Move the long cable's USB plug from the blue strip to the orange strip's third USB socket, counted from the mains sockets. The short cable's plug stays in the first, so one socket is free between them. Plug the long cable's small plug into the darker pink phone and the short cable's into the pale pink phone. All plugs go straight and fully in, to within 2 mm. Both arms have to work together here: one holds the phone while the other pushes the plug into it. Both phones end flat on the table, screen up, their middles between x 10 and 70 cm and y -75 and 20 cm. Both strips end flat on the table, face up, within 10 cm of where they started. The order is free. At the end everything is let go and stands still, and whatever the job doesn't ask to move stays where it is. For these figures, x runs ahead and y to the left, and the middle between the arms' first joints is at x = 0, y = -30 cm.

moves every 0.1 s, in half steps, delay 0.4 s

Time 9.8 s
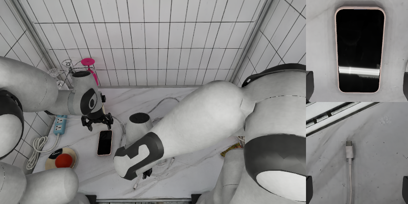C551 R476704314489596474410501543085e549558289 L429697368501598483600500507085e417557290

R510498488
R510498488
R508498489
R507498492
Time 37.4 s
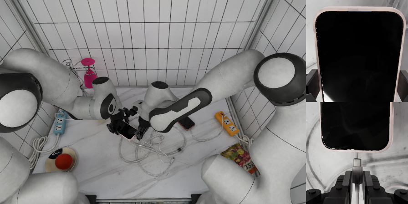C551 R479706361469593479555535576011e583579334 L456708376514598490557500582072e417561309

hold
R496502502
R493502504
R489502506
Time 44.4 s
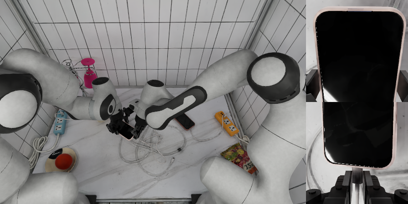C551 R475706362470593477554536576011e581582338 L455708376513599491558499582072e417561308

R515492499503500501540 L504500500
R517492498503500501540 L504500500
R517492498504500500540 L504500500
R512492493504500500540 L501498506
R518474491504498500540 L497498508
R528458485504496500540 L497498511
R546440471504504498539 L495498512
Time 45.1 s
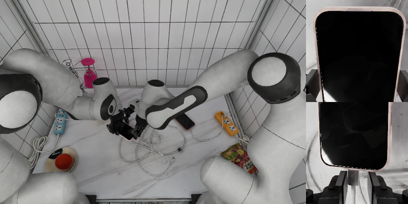C551 R476706363470593477555536575025e581582337 L456708375513599490558500581072e417561308

R561430457502512499531 L494498510
R556448457503512496523 L493500508
R553460443502522495515 L479504500500504500490
R546468428501532493506 L466508491500508500490
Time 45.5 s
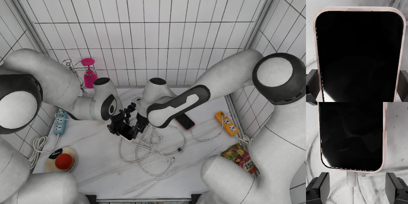C551 R477703364468592478555537575058e584581335 L457708374514599490558500582072e417561308

R535472425501532493500 L441514479500516500490
R530478432502530495500 L421518465500522500490
R524494451503520496500 L432514466500518500490
R517504468503512496500 L425512460503520501490
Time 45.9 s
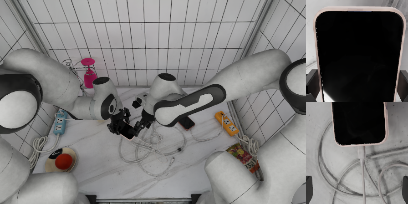C551 R483692361465592481561537570085e593576325 L456707375514599490557500582072e417561308

R512510480503506496500 L421510458504524500490
R508510485 L438504467505520502490
R504510486 L429506463505520502490
R504510486 L424508463506522503490
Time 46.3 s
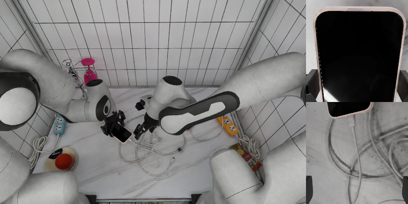C551 R486687353464592485570537561085e597573315 L448710373514598488563501578072e416561308

R505510488 L436506468507520501490
R505508493 L441518470507518501490
R504504498 L450524474505516502490
L457530478505514502490
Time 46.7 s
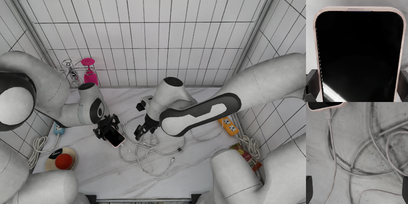C551 R486688352465592486571536560085e597572313 L439712368513598486569501572072e414560307

Re512508505 L466530482505512502490
R498496501e514510506 L475534486504510503490
R498496501 L484534490504510503490
R498496501 L487534493504508503490
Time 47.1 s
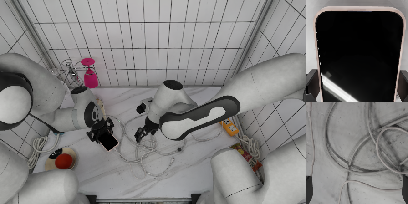C551 R487689351466593487572534560085e595570312 L432714365513598486573500568072e413560306

R498496501 L491534496503508501490
L491528496503508501490
L492524497503508501490
L493522499504508503490
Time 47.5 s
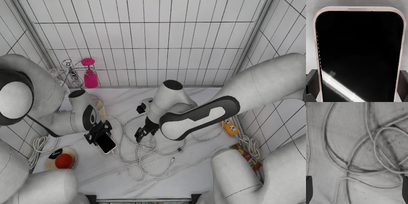C551 R487689351466593488573534560085e595570312 L429718363512598486574500567072e412561309

L493522499504508503490
L494522501504508503490
L496518500503506501490
L497514499503506501490
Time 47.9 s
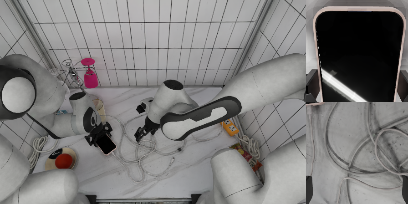C551 R487689351465593488572535560085e597571312 L429721363512598486575500567072e411562312

L498512501503506501490
L496510502503506501490
L497508504503506501490
L496508502
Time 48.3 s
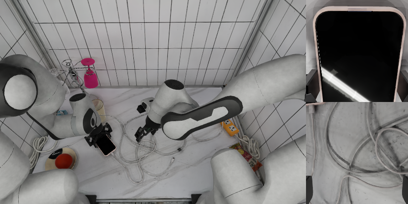C551 R487689351465593487572535560085e597572313 L428722362512598486575500566072e411563314

L498506501
hold
hold
hold
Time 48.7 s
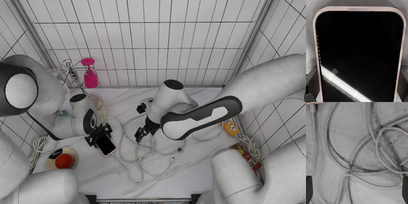C551 R487689351465593487572535560085e597572313 L428723363512598487576500565072e411564315

hold
R502500504500502500500e501498497
R507494510500508500500e504498491
R516486518497516499500e509496479
R530476532496526497500e517494464
R545464542495536496500e524492447
R557452549495546494500e529490431
R566442553493554495500e530488416
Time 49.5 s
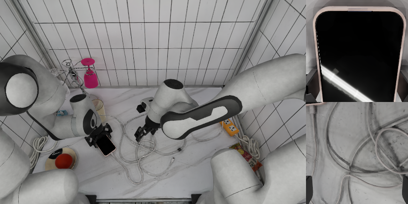C551 R487688352465593487573535559085e598572312 L428723363512598487576500565072e410564315

R578434554490562494500e528488404
R589428553490568494500e525488392
R599424550490574494500e519488382
R607422545489578492500e509488375
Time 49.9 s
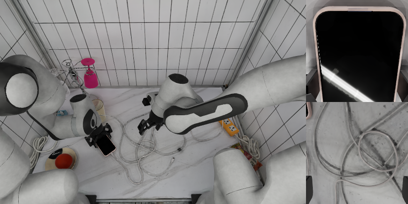C551 R493684358466594492583534544085e600571307 L428723363512598487576500565072e410564315

R614422537489582492500e497488370
R620424530488586490500e482488367
R621426520488588490500e468488366
R623430510488590490500e451490368
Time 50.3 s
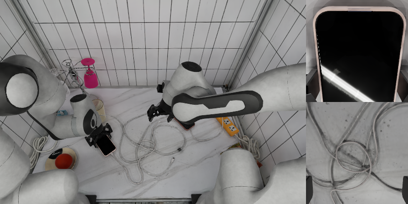C551 R506675368469595499594531511085e602569293 L428723363511598487577500564072e411564315

R622436499487590489500e436490373
R620442491487590489500e423492380
R613448483487590489500e411492391
R605454476486588487500e401494403
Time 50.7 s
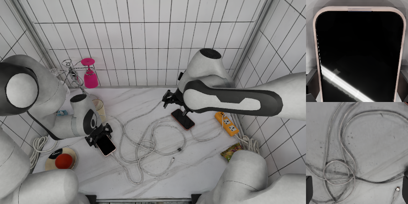C551 R524664373475597505591525468085e600567275 L428723363511598487577500564072e411564315

R595462470486586487500e395496417
R587468468486582487500e393498430
R577474466489576488500e393498443
R567480465489570488500e396500453
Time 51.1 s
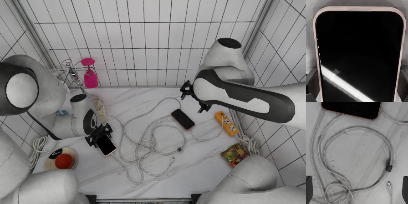C551 R542655373485598508569516429085e591566259 L428723363511598487577500564072e411564315

R558486465490564489500e402502464
R547490469491556491500e412502474
R538494473492548493500e423502482
R529496478493536495500e437502488
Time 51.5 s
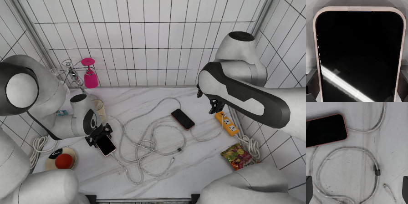C551 R555650369495600506536507407085e578565249 L428723363511598487577500564072e411564315

R518498484495526496500e452502494
R510498488497516499500e466502495
R503500492498508501500
R502500495
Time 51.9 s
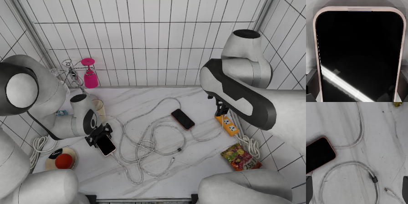C551 R562648365501600502510502400085e567565246 L428723363511598487577500564072e411564315

R500500496
R500500496
R503500496
hold
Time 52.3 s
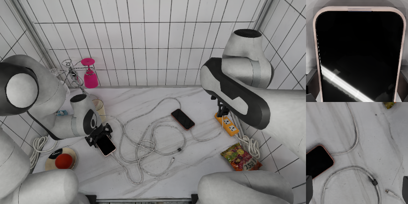C551 R564648364502600500502500400085e563565245 L428723363511598487577500564072e411564315

hold
hold
hold
hold
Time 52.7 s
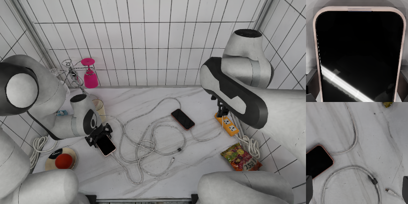C551 R564648364502600500500500400085e562565245 L428723363511598487577500564072e411564315

hold
R496508505500492500500 L497502499500500500514
R492514511499484503500 L497502499500500500513
R484526522497470504500 L497502499500500500513
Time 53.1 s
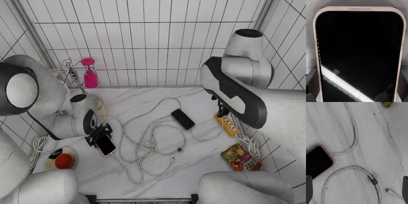C551 R564648364502600500501500400085e561566245 L428723363511598487577500564072e411564315

R478538532498460505500 L499502498500500500508
R473548543497452508500 L503476496
R470554550498450510500 L504452498
R471554552497452511500 L528434490501508502500
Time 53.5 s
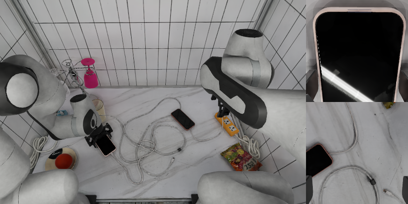C551 R564648364502600500506500400085e562565245 L428723363511599487577499564081e410564316

R472550551497454508500 L552422479504516503500
R477540546497462508500 L560424473505520504500
R479536545499464507500 L573432462507524505500
R479534545499464507500 L577442453508526507500
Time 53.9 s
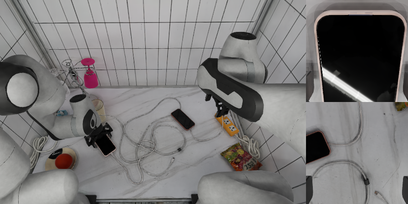C551 R561653367499600498528499404085e564563251 L428723363511599488578499563085e411563315

R480534544499464507500 L577452448508526507500
R479536545498464505500 L580456446506528508500
R479538547498464505500 L580460446506528508500
R479538547498464505500 L576462451506526508500
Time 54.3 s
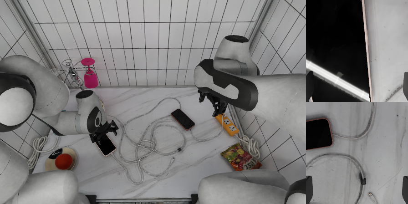C551 R558658370496600496548498412085e566560258 L437715363509599490585498553085e415560306

R478540548498464505500 L576468451509526509500
R478540548497464504500 L574470452509526509500
R479540545497466504500 L569474455509526509500
R479540545496464505500 L571478458511528508500
